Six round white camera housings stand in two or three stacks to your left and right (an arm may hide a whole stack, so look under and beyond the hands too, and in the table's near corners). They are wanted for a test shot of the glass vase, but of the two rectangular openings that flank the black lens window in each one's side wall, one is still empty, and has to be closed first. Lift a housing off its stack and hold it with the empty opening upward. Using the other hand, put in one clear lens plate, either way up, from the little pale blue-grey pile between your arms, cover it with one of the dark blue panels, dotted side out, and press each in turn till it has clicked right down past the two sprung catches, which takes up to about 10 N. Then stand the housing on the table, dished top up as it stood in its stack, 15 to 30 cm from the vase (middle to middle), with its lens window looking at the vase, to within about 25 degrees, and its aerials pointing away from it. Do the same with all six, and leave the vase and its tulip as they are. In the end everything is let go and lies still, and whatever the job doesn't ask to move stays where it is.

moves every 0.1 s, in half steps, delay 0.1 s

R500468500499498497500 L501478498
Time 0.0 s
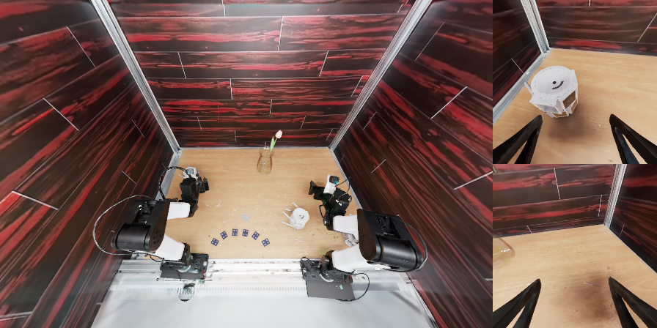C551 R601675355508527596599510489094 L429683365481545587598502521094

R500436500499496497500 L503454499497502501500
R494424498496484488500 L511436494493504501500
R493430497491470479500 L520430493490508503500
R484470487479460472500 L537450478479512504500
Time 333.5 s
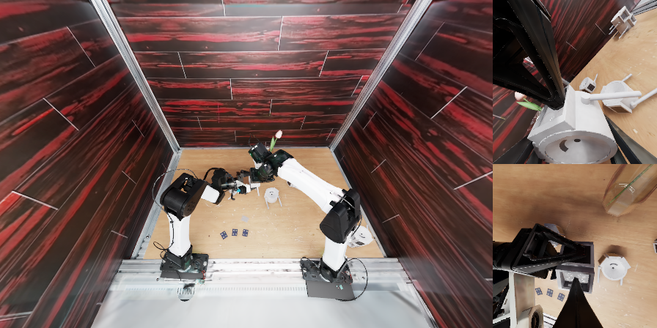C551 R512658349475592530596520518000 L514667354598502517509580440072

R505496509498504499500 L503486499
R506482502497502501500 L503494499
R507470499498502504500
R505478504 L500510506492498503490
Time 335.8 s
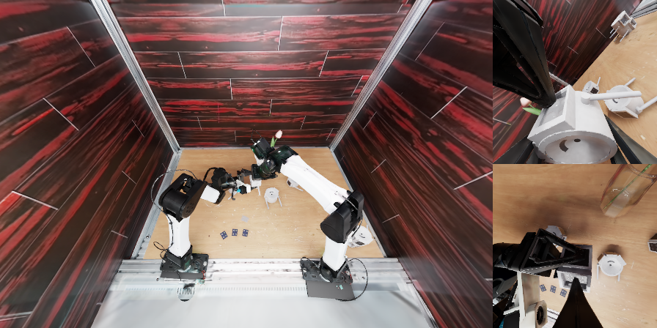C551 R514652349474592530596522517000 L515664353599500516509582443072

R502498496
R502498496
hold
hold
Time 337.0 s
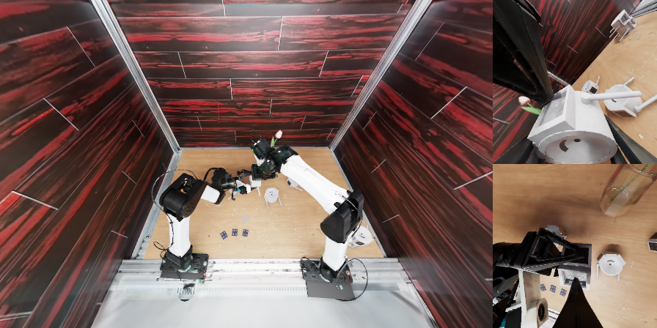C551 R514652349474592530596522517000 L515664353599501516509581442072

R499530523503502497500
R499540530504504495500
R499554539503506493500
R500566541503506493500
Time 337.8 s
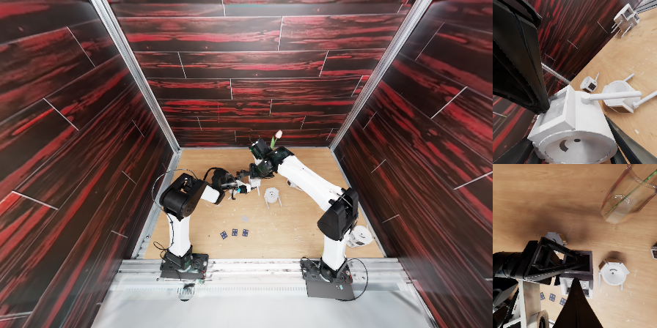C551 R511656354474591533596522517000 L513667355598503520510578439072

R503572534499506493500 L506480492510508496490
R500572532499504493500 L506476490512508496490
R496572531499504493500 L509472489513508495490
R493574532498502495500 L509472489513508495490
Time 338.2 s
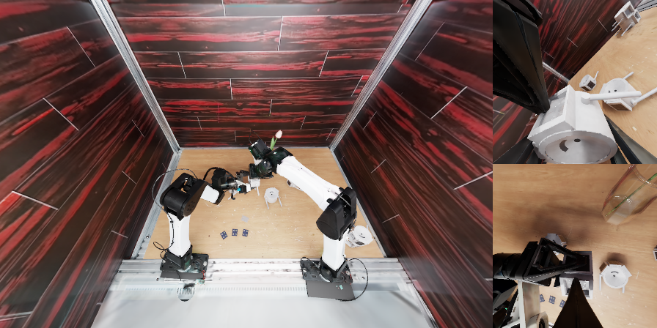C551 R511657354474591533596522517000 L513668355598504521510577437072

R489576532 L510470487513508495490
R488576530 L510468487516508493490
R490574529 L512466486517510494490
R491570527 L513462484518510492490
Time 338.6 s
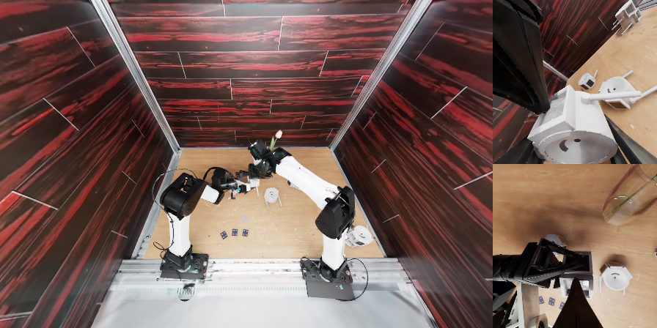C551 R510658355474591534596521516000 L512670356597506522510576436072

R492568525 L513460484520512493490
R492568525 L513460484520512493490
R492568525 L514460482520512493490
R492568525 L514460482520512493490
R492566525 L514460482520512493490
R492566525 L514460482520512493490
R492566525 L514460482520512493490
R492566525 L514458482520512493490
R497546512496500498500 L514458482520512493490
R502526501 L514458482520512493490
R506508490494500498500 L514458482521512491490
R512488477492498499500 L514458482520512493490
R515472467490498498500 L513462484518510492490
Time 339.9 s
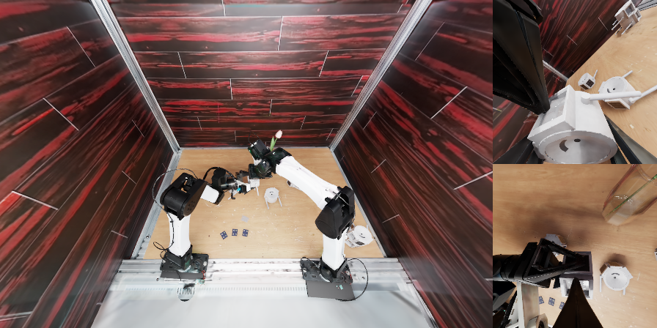C551 R511657354474591533596521516000 L513668355598504520509577437072

R517462464492498499500 L507470492513506495490
R510472470 L502482501505500498490
R506486474 L496496509
R506500481 L492510514492492503490
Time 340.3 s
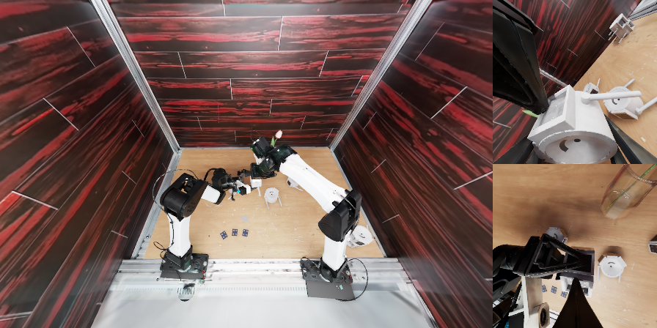C551 R513651349473592530596522517000 L515662351599498513509584446072

R507514488 L491520518490490504490
R506524490 L492524519487490505490
R506528492 L492524519487490505490
R505530493 L493522517488490504490
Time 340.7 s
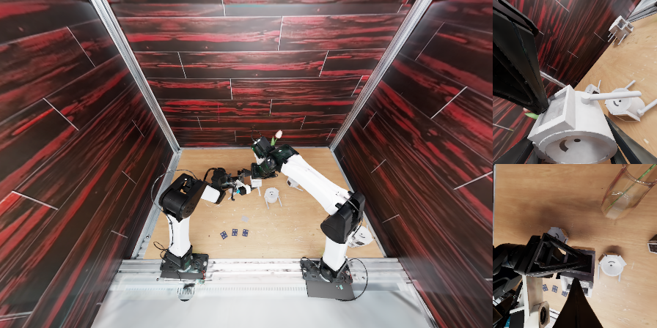C551 R513651349473591531596522517000 L515662351599499512508583445072

R505526493 L495518513490492503490
R506522492494500498500 L495514513493492501490
R506520490494500498500 L496512509495494502490
R506518490494500498500 L495512507495496502490
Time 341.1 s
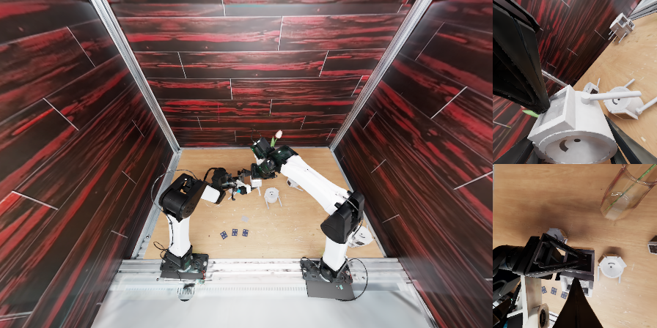C551 R513652350474591532596522517000 L515663352599500515509582444072

R505518487494500498500 L497510503
R505514489 L497510501
R503508493 L498510499
R502502496 L499508497
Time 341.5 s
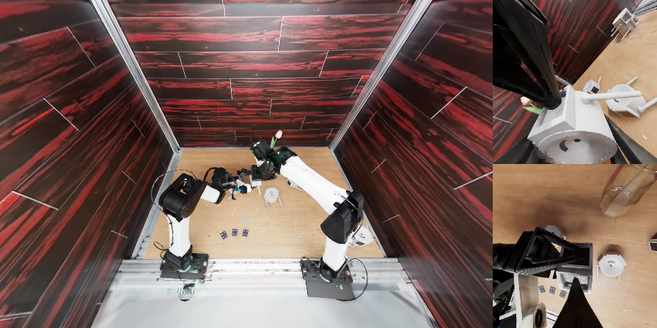C551 R514654349475592529596521516000 L515663354598500518510582443072

L500506496
R501496498 L500506494
R500494500 L500506494
R500496500 L500506496
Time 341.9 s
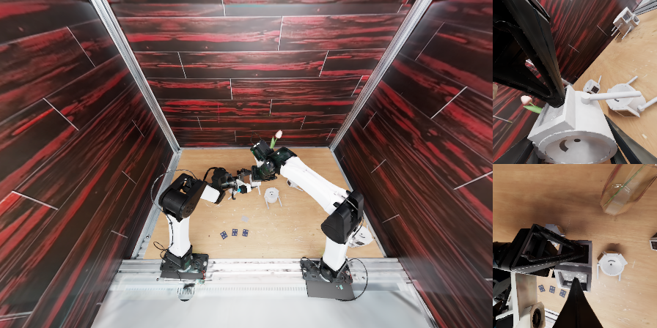C551 R514655348475592529596521516000 L515664354598500517510582443072

R499496502 L500506496
R499496502 L502506496
R499496502 L502506496
R499496502 L501506498
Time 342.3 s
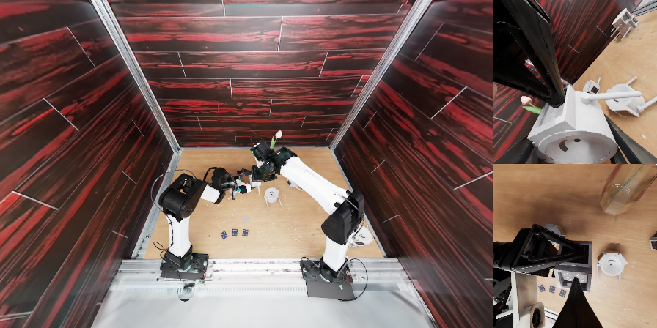C551 R514655348475592529596521516000 L515663353599500517509582443072

R499496502 L501506498
L501506498
L501506498
L500504500
hold
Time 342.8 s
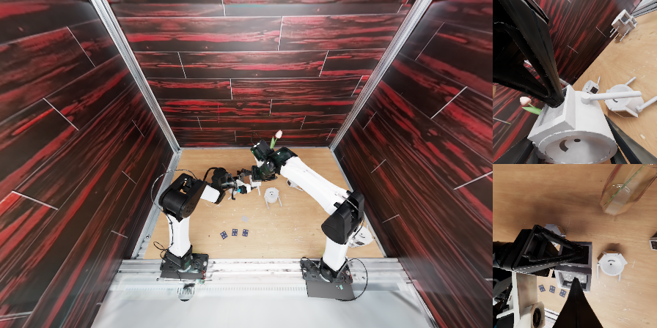C551 R514654348475592529596521516000 L515664353599501516509581443072

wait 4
R498496506
R496494509
R495494511
R495498511
R499514508495498496500
R503524508494500493500
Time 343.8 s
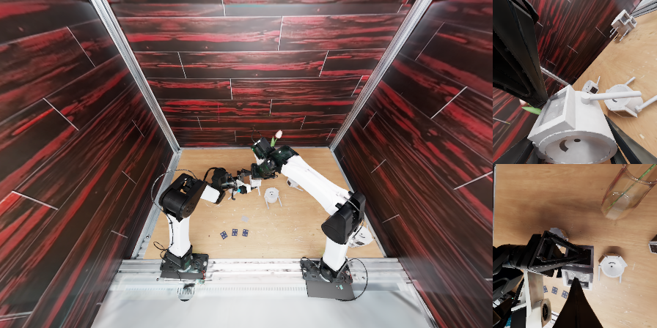C551 R513650350472591532596523517000 L515664353599501516509581443072

R505536509493500491500
R504544512493500491500
R505548515493500491500
R505546515493500491500
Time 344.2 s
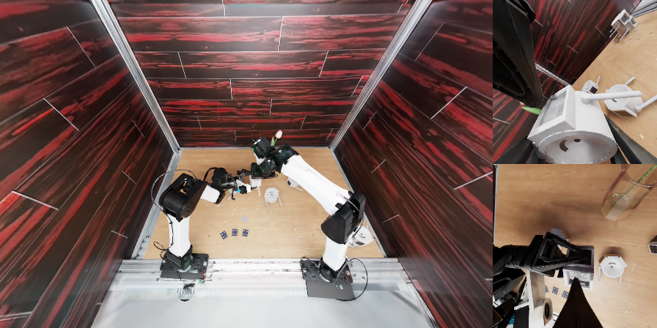C551 R513651350473591532596523517000 L515664353599501516509581442072

R505542513495500491500
R504538512495500491500
R504536512495500491500
R504536510495500491500
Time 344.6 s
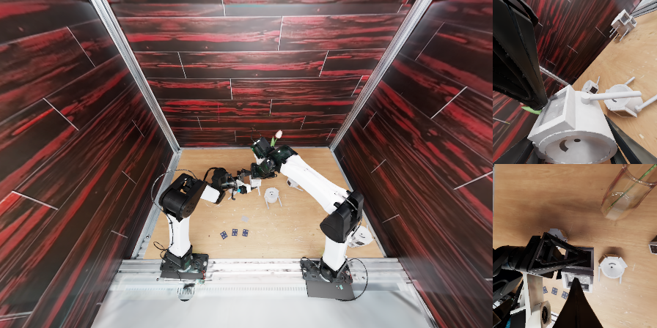C551 R513652350473591531596523516000 L515664353599501516509581442072

R504536510495500491500
R505528509496500494500
R504516506
R504510506 L501490498
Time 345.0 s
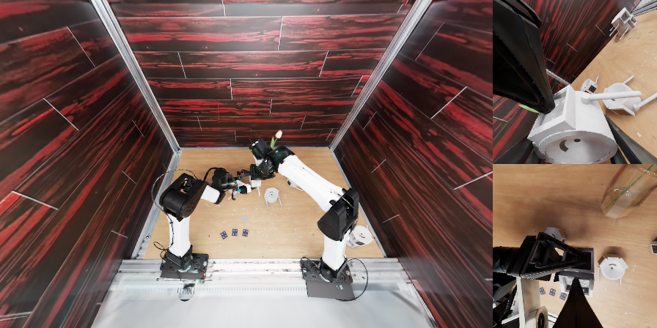C551 R513655351475592529596521516000 L514666353599502517508580441072

R504506506 L501488498505502498490
R503506503 L501488498505502498490
R503506503 L501488498506502496490
R503506503 L502488496506502496490
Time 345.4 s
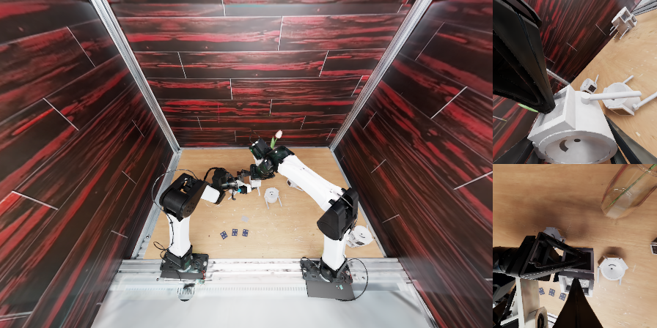C551 R513655351475592529596521517000 L514666353598503517508580440072

R503506503 L502488496506502496490
R503504503 L502488496506502496490
R503504503 L502488496505502498490
R503504503 L502488496505502498490
